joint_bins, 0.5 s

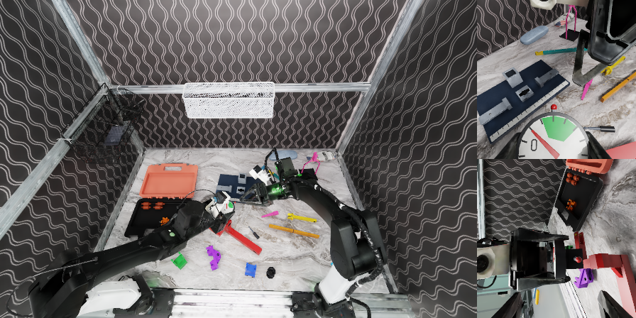R joints 18 98 71 -38 -67 11, 298 -47 203, -13 93 -35, 32 -30 -90, 69. L joints -46 73 34 15 0 3, 280 26 172, 65 -64 -42, -72 -69 -6, 55. Camera -82 -44 870, 66 4 -75, 3 -100 -3

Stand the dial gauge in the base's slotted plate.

128 128 128 128 127 128 186 126 132 128 132 129 129 39
